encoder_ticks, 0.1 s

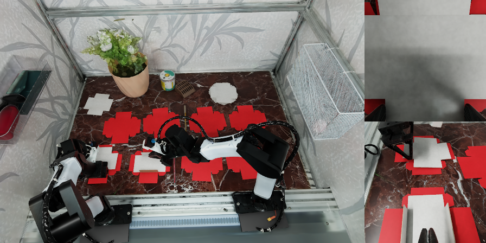R joints 56 102 50 17 -21 -13, 204 115 101, 12 84 -53, 99 -14 -1, 1. L joints 25 66 26 -38 6 27, 182 363 25, 22 -2 -97, -6 -100 1, 79. Camera -154 3 903, 54 -3 -84, -8 -100 -2
2682,3206,2621,2241,1804,1896,1,2330,2800,2349,1620,2122,2354,79

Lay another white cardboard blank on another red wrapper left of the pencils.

2682,3206,2621,2241,1804,1896,1,2326,2805,2341,1621,2105,2342,75
